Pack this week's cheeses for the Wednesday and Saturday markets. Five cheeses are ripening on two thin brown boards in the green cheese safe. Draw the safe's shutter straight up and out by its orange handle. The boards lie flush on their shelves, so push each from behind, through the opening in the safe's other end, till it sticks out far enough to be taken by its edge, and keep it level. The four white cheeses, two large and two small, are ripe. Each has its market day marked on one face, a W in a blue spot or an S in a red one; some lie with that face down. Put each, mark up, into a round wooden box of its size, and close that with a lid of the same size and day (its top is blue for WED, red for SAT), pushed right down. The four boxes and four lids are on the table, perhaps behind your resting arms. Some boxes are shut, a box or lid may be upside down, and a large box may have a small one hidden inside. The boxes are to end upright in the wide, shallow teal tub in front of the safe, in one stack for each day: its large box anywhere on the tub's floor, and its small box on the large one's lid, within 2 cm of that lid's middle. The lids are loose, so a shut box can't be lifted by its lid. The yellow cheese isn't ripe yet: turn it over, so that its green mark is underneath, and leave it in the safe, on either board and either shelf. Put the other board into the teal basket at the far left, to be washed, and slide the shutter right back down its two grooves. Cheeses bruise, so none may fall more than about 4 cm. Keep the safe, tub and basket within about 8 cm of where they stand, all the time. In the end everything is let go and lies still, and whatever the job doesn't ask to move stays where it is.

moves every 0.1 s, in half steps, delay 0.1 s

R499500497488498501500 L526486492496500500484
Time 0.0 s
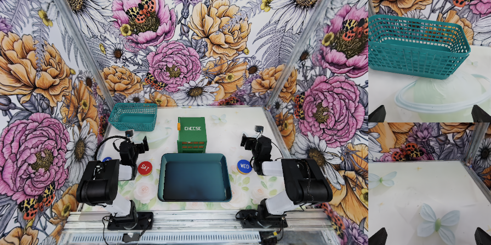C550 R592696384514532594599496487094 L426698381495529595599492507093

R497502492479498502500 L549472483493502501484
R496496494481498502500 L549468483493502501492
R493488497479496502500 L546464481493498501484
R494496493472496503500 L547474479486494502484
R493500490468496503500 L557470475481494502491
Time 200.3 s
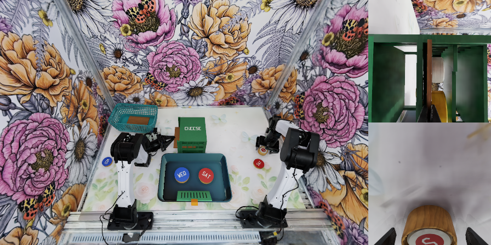C550 R613722372500600499593500463075 L479704386589500545500400500004

L491492500
L492492499
L494492499
L498492499
L498492499
L498492499
L498492499
L500492500
L500492500
L500492500
L500492500
L500494500
L500494500
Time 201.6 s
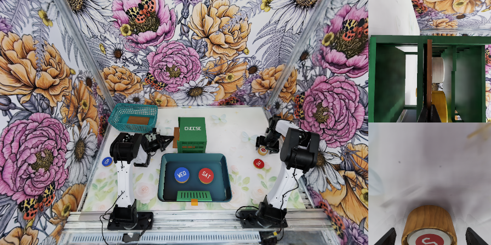C550 R613722372500600499593500463075 L478704386589500545499400501004

R500500500500500500467 L475492502503500503496
R500500500500500500467 L449492501
R500500500500500500483 L425492501
R500500500500500500493 L418498502500502504496
R500486500500500500493 L421502499499504506496
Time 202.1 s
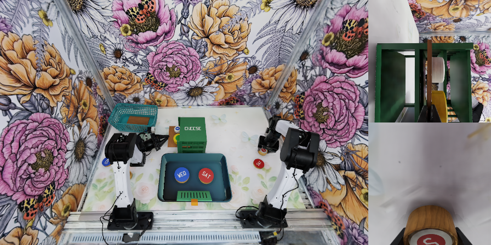C550 R613722372500600499593500463050 L469702387588499547500400498004

R500472500500500500493 L426504499497506507496
R498442499 L425506501493506506496
R497416503 L424508503491506505496
R473410492 L443496500488506501496
R449414477 L461482498487506501496
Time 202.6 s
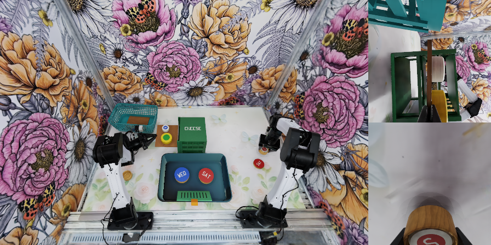C550 R612718371499600496593500463050 L451700387588500548504400494004

R428420465 L477470496486508498496
R420436459 L490460498486508496496
R421450456 L496460498485506495496
R422458454502502501490 L499460497483504494496
R443466465 L500472500481502494496
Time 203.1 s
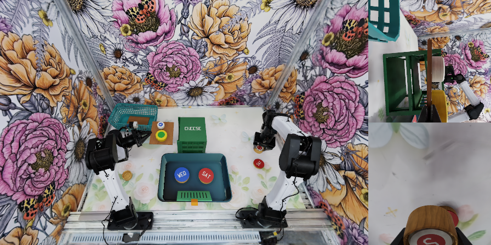C550 R599707366500600497594499465050 L447690386589501546505401491004

R444462468 L500472500481502494496
R441462466504504500490 L500472500477500492496
R427458458 L502462501478500490496
R441462466 L502470501480500491496
R441464465504506500490 L517482501480500491496
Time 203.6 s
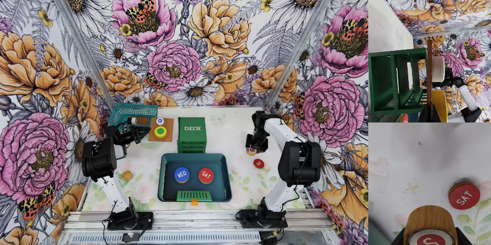C550 R585702360500600497594499467050 L447680384589500545505401490004

R440470464502506501490 L534492502479500493496
R430468455502506501490 L548494502481500494496
R441472465 L543498502481500494496
R442474463504506502490 L546510505479498493496
R439478461504508502490 L547520508479494493496
